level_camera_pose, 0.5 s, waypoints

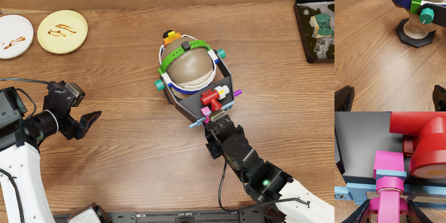R 103 763 229, -37 48 80, 87 -13 48, 34. L -225 666 250, 55 57 60, 73 0 -68, 76. Camera 888, -3 94 33, 100 3 0
R526691307463548580587487548034 L444667312555557560573500432076

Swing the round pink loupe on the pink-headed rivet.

R527691308468547582586478546031 L444667313556557560573500432076
